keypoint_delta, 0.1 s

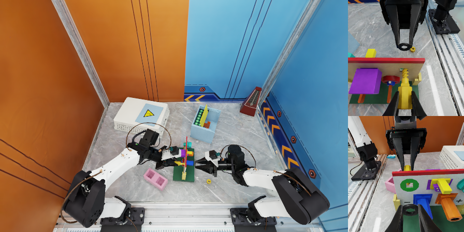R 114 759 324, -98 17 6, 7 2 100, 24. L 4 750 330, 81 58 -6, -8 0 -100, 18. Camera 900, 0 77 64, 100 0 0

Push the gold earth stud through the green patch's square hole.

R500500500502500524498500476 L501504502503499520501498484
